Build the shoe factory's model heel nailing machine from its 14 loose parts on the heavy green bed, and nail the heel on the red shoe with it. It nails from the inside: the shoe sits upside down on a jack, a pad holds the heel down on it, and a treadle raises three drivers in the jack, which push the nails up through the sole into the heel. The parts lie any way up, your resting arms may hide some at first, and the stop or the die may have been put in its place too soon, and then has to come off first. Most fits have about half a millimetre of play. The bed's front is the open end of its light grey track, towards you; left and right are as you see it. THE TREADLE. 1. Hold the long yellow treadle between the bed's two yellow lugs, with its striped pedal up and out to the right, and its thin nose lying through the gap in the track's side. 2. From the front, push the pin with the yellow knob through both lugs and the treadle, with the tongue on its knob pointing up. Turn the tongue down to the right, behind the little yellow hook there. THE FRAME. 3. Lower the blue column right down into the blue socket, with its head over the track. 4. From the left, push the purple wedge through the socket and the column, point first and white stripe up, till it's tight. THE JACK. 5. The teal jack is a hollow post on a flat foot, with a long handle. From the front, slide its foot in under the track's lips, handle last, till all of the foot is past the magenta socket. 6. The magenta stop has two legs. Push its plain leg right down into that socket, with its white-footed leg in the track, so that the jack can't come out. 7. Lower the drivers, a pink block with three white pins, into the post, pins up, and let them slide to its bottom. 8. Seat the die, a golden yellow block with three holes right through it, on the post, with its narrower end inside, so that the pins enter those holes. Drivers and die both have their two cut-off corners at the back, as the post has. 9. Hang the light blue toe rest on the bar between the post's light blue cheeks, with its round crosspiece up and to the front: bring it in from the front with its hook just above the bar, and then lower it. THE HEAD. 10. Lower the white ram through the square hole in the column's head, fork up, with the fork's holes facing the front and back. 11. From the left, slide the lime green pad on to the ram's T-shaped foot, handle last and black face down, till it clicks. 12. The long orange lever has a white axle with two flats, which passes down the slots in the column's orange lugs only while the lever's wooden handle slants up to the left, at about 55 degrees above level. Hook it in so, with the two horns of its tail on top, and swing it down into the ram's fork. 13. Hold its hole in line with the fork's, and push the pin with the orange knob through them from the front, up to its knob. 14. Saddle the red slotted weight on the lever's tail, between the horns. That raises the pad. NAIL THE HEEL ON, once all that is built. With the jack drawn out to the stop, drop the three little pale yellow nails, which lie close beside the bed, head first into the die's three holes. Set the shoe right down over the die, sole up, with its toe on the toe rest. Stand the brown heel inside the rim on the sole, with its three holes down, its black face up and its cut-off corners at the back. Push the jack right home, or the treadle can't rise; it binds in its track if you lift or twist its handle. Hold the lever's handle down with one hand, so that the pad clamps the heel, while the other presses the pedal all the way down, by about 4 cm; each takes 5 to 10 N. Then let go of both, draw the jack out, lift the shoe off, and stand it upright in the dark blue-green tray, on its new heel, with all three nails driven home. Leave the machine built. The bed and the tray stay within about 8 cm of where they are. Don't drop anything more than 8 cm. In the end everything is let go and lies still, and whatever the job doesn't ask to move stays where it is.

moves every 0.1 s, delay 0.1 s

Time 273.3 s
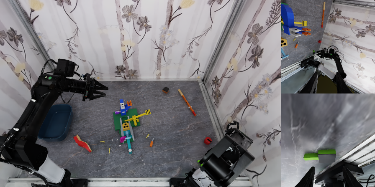C550 R587714305475595482552498415045 L460638367588545515540413529029

R505515506504500498500
R504514505504500499500
R504513505503500499500
R503512505503500499500
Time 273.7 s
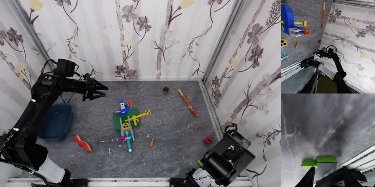C550 R587718305475595483552498414045 L460638367588545515540413529029

R503510505503500499500
R503508505503500499500
R503507505503499499500
R503506505503499500500
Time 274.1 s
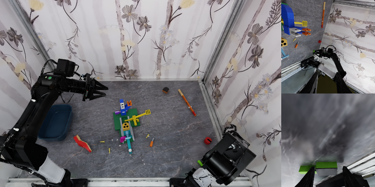C550 R587721305476596483552498414045 L460638367588546515540413529029

R502505505
R502504505
R502503505
R502503504
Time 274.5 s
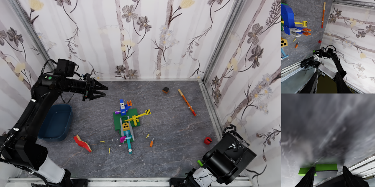C550 R587721305476596483552498414045 L459638367588546515540413529029

R502503504
R501502504
R500501503
hold
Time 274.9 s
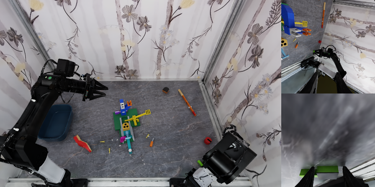C550 R588722305476596485552499415045 L459638367588546515540413529029

hold
hold
hold
R500500499500500500460
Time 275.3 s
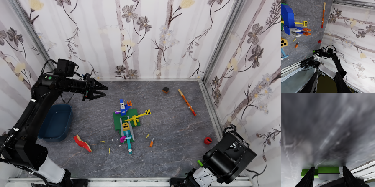C550 R588722306476596486552500415045 L459638367588546515540413529029

R500500499500500500460
R500500500500500500466
R500500500500501499465
R500500500500501499465
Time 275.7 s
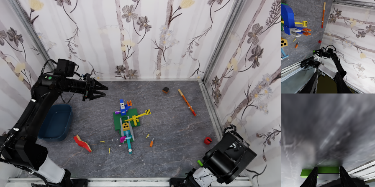C550 R588722306476596486552500415035 L459638367588546515540413529029

hold
hold
hold
hold
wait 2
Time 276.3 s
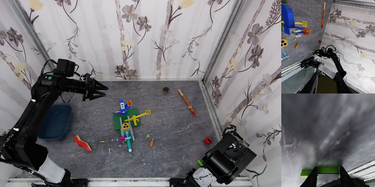C550 R588722306476596486552500415035 L459638367588546515540413529029

hold
R500490499 L505503501
R500480499 L510505502500499501500
R502467505501498499490 L513507504
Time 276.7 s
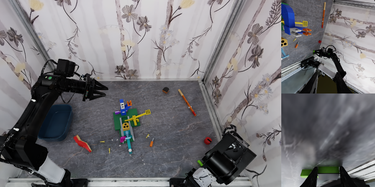C550 R587721306477596486552500414035 L460639367588546515540414531029

R505456511502497497490 L516505505
R505462511502497497490 L513501505503500500500
R502468519505494496490 L508497504504500499500
R501474526507492495490 L504495504504500499500
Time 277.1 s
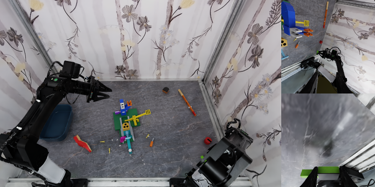C550 R590712309482598490553501415035 L463642368587547514541415533029

R503476531509491493490 L503496503503500499500
R506476539512491492490 L502496502503500500500
R505477543514491491490 L502497502503500500500
R506479544514492491490 L502497501
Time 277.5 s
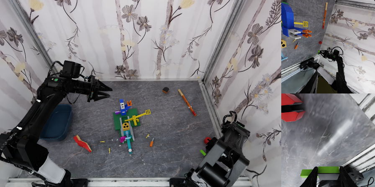C550 R590707317489599495562503421035 L464642369587547515541414532029

R504479547516492491490 L502497500
R503477550518491491490 L501498500
R502477551518491491490
R500475554519491491490
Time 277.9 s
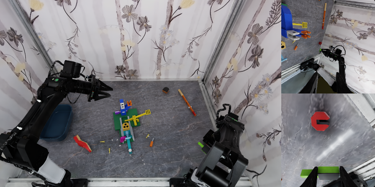C550 R588703327495600504570507429035 L464641369587547516541414530029

R498474555520491492490
R496473555521491492490
R493471556522491493490
R490469556522491494490
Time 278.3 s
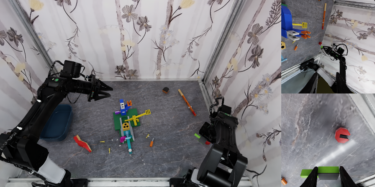C550 R586700339499599517577511438035 L464641369587547516541414530029

R488467558523490494490
R485466557524490495490
R483465556524490496490
R481463556524490497490
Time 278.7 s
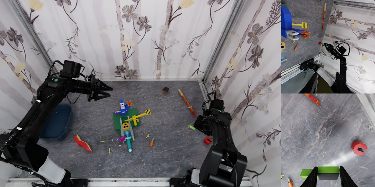C550 R580697351499595530584517448035 L464641369587547516541414530029

R488465547521493497490
R485464546521493498490
R480464545521493498490
R473461549523490499490
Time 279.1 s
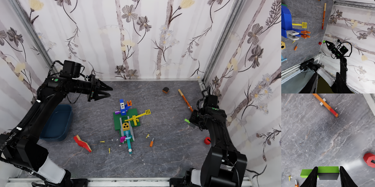C550 R574693359497591541588522458035 L464641369587547516541414530029

R480463544521492499490
R479460543522493500490
R475459543522492501490
R467456545523490501490
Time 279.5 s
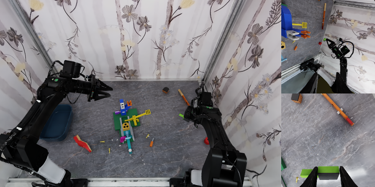C550 R567690366493586550591526468035 L464641369587547516541414530029

R475459540521492501490
R474458539521492502490
R471458538521492503490
R462455539523490503490
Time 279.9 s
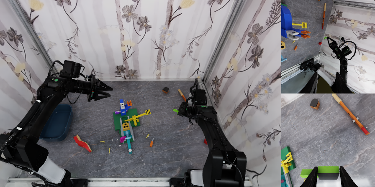C550 R558685372487581558593530478035 L464641369587547516541414530029

R470458535521492503490
R469456534521492504490
R467454533522492505490
R458450534523490505490
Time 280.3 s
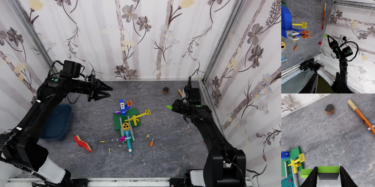C550 R549682377480575563593534489035 L464641369587547516541414530029

R466453530521492505490
R466452528521492505490
R464451527522491506490
R456448526523489507490
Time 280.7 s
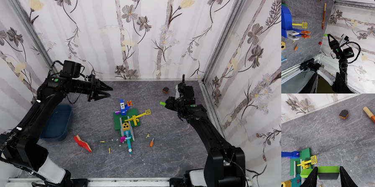C550 R539678380472568568593537500035 L464641369587547516541414530029

R464451524521491507490
R464449522521492508490
R461446520522491508490
R453444518523489509490
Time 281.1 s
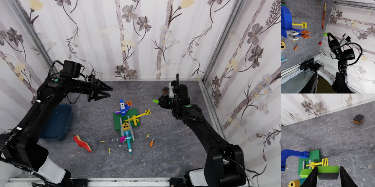C550 R529674382464561570591541511035 L464641369587547516541414530029

R462447517521492508490
R463446515521492509490
R461445513521492510490
R453442511522489511490
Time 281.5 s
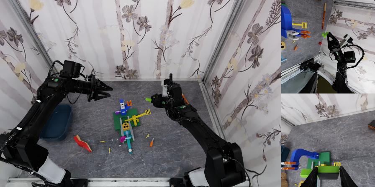C550 R519670383455554571587543522035 L464641369587547516541414530029

R462446511520491510490
R462444509520491511490
R461443506520491512490
R453441502521489513490
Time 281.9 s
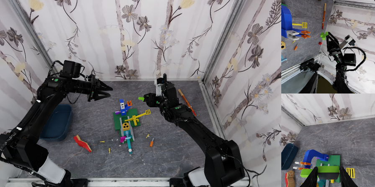C550 R508666382446547570582546533035 L464641369587547516541414530029

R462444503520491512490
R465445502519492512490
R468445502519493512490
R467447500518493512490
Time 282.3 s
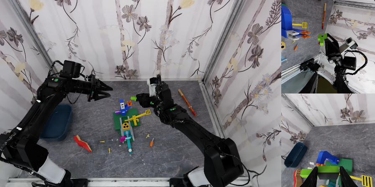C550 R498662380437539567576548543035 L464641369587547516541414530029

R469449500517493512490
R479451503516495511490
R482453504515496510490
R482454503515496510490
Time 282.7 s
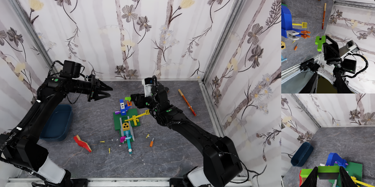C550 R491659378432534565572549549035 L464641369587547516541414530029

R481456502514496510490
R481456501514496510490
R483457502514496509490
R484457502514496509490
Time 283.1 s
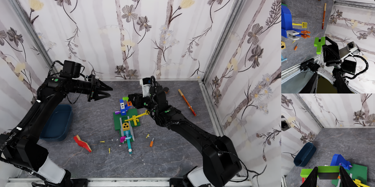C550 R488658377429531564569550552035 L464641369587547516541414530029

R484458502514496509490
R485458502514497509490
R488459503513498509490
R490460504513498508490
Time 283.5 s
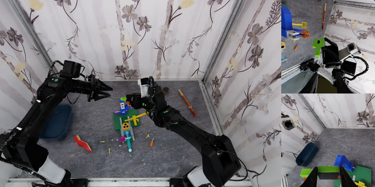C550 R486657376427529563567550555035 L464641369587547516541414530029

R492462505512499508490
R493462505512499508490
R493462505512499508490
R493464505511499507490
